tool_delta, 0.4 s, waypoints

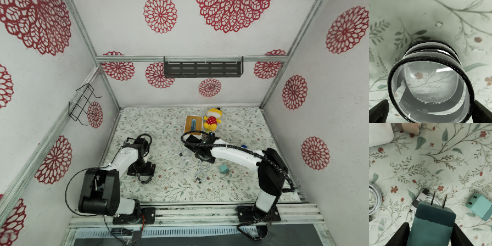R 125 768 407, 20 89 40, 93 -4 -37, 45. L -228 837 325, -1 100 -6, 100 1 -4, 92. Camera 879, 0 77 64, 100 0 0

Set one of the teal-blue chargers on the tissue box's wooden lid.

R598449527507496481488 L513513437499506499501
